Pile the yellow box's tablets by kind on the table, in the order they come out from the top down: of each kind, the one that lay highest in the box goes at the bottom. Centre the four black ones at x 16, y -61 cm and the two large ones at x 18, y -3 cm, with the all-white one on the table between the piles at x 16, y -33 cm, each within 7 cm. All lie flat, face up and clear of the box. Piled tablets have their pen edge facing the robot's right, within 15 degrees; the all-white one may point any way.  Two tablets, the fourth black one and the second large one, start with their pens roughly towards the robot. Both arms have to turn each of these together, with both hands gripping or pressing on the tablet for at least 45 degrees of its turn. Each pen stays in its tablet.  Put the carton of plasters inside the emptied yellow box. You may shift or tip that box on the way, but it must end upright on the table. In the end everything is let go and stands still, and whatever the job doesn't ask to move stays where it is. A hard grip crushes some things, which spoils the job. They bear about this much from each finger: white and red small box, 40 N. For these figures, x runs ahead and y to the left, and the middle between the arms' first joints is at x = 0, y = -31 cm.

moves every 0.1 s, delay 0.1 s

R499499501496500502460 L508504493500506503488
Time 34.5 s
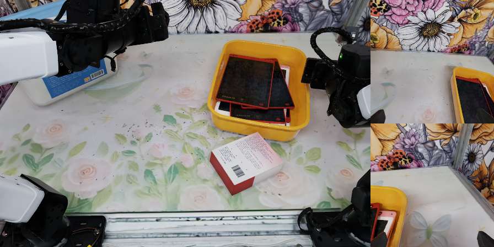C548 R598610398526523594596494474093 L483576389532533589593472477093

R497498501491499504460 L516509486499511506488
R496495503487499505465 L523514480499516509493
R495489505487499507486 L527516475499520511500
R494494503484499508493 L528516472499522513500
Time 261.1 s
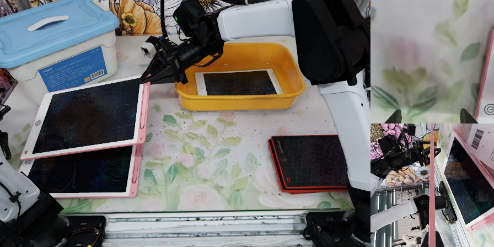C548 R476602367417526451524597511005 L391633338490596527599507512060

R493531483486496491496 L511514497497503496500
R491531487487497492496 L513514496497503495500
R490530488487498492496 L514514495496503494500
R490528490488498493496 L514514495496503494500
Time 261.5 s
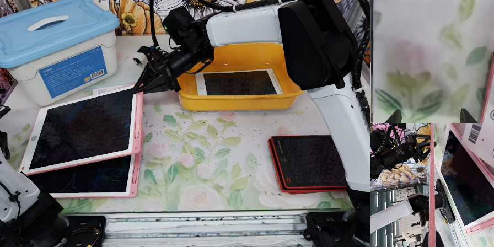C548 R472606365419528449527596510005 L390633338488595528599509512060

R490527490488498493496 L515514495496503494500
R491525490489498494496 L513512495497503494500
R492523491489498494496 L509507497498502496500
R495522491489498495496 L505503498
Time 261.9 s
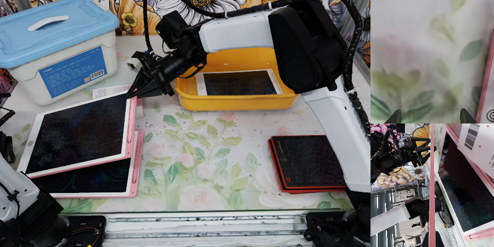C548 R468609364419529449528595509005 L392637337492596526599506510060

R495522491489498495496 L504501499
R496523490489497494496 L504500500
R495524490489497494496 L503500500
R495525489489497494496 L502500500
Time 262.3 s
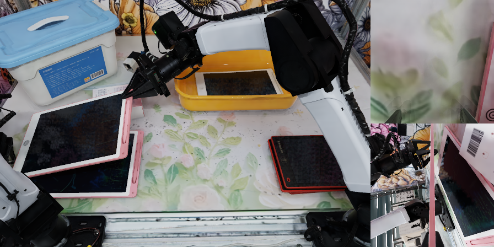C548 R465609365419529449527596510005 L393637337493596525599505509060

R499524488488497493496
R501522489488498494496
R503521490489498494496
R503520490489498495496
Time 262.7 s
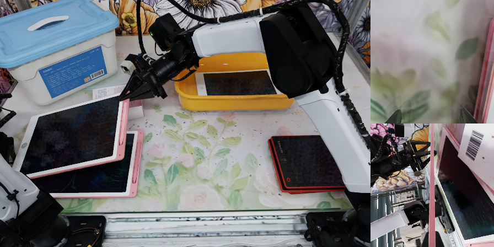C548 R464610364419529449529595508005 L393637337493596526599505509060

R503520490490497495496
R504520490490497495496
R504519490491497496496
R504512490492497497496
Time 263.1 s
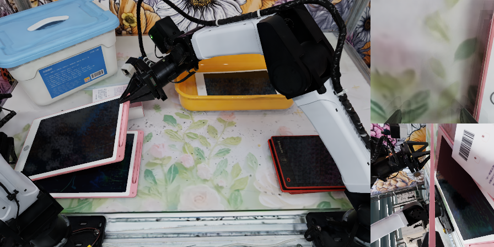C548 R464614364420529448531595505005 L393637337494596526600504509060

R503506492494498497496
R503504494496499498496
R502503497
R501502499
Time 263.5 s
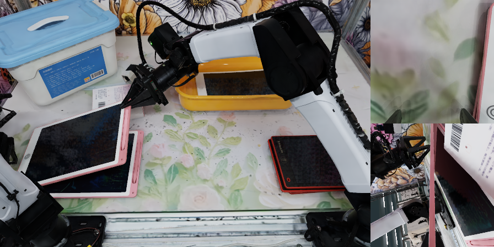C548 R465615362421527445532595502005 L393637337494596526600504509060

R501502499
R501502499
R501502500
R501502500
R501502500
R501502500
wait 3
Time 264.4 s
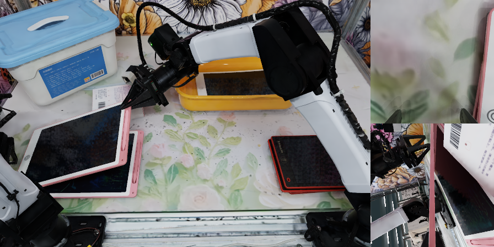C548 R465615362421527445532595501005 L393637337494596526600504509060

hold
R499501501500500498540 L502500500
R497500501500500497540 L503500500
R495500501501500496533 L504500500
R492497502503501497508 L504498501
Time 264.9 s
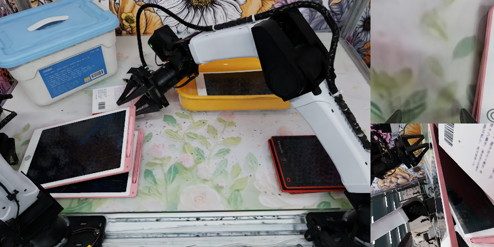C548 R465616361422527444535594498046 L394637337495597525600503509060

R492496502506504498500 L503497502
R492497503508507497500 L502497502
R494498505510512497500 L501498501
R494489508513516499500 L501498501
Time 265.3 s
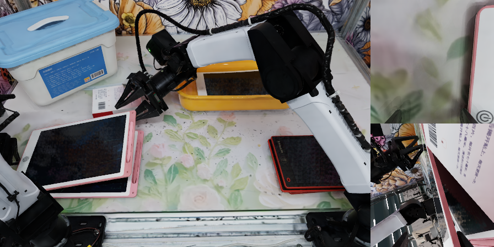C548 R465622360422531445540592495050 L395637337494597526600504508060

R492478511517521502500 L501498501
R490478515518525502500 L500498501
R489479519520528503500 L499498501
R488478523521531504500 L499498500
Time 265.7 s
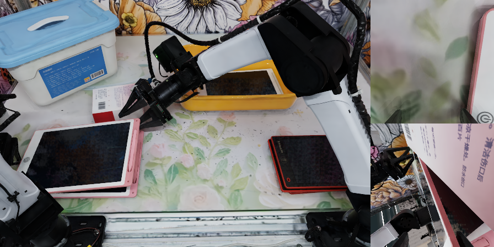C548 R466624357416539461543590496050 L395637337494596526600504508060

R488477524521532504500
R488476526522533505500
R489474528523533506500
R490472529525534507500
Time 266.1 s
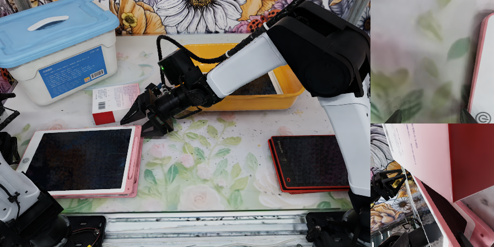C548 R467629357413548486549587495050 L395637337493596526599505509060

R491469529526534507500
R492472529525534507500
R495475528524534506500
R499480527523534505500
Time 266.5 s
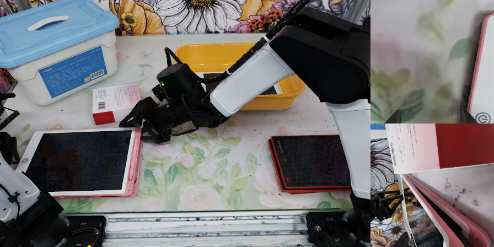C548 R465630358413547515548588499050 L394637337492596526599506510060

R502485524520531502500 L503501500
R506490522518527499500 L503501500
R509494520514521495500 L503501500
R512498518511516492500 L503501500
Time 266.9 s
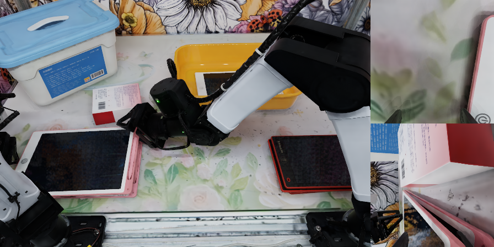C548 R464630360419545537549587502050 L394637337492596526599506510060

R515499516509513492500 L503499500
R519500514508511492500 L502498500
R527500511507509492500 L501495500
R535500508506508491500 L499491501
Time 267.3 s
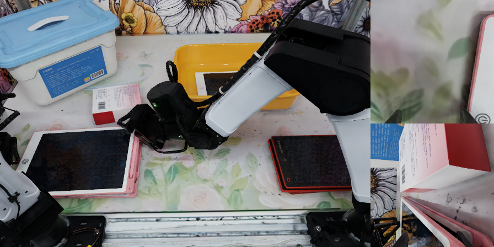C548 R465630360421545542551586503050 L395637337494597525599504509060

R539493507506508491500 L497481502
R539486507506507491500 L495471503
R537466512506507491500 L496453505502500504500
R535448516507508492500 L500442505502500504500
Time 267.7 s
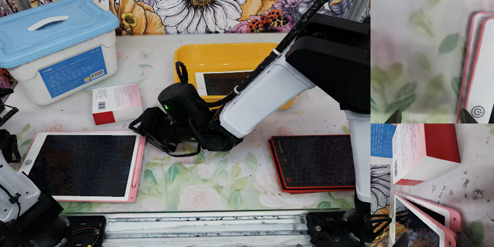C548 R475631356426553541559581502050 L397631337496597525600502508060

R537434524507507493500 L511443511502499503500
R543437527506507491500 L522451515
R549458530503507488500 L530469519499498499500
R550476529501506486500 L529480521499496500500
